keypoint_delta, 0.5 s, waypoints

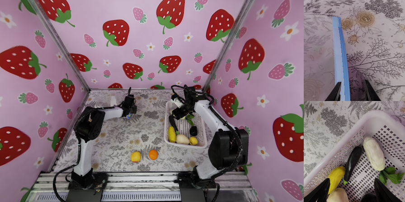R 173 641 417, -27 92 29, 81 5 59, 77. L -165 781 563, 9 75 65, 99 1 -14, 34. Camera 796, 0 77 64, 100 0 0

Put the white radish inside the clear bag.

R550511543502501465466498503 L500500500496500501504500499
